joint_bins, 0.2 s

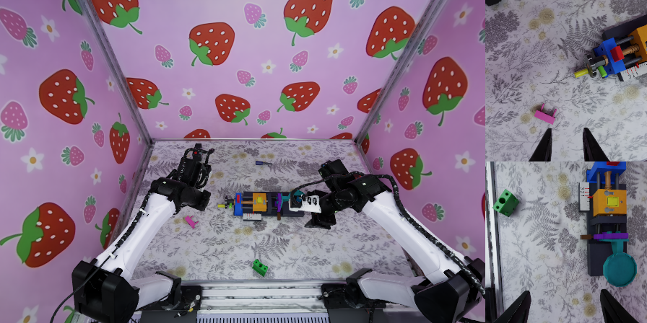R joints 26 71 68 -69 -18 -61, 208 -151 200, 12 41 -90, 99 -5 11, 68. L joints -18 72 64 -56 0 5, 281 211 187, 42 -15 -90, -39 -92 -3, 30. Camera -123 66 883, 64 0 -77, -1 -100 0

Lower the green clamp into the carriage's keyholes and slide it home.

158 142 139 124 142 129 191 161 112 118 123 161 177 84
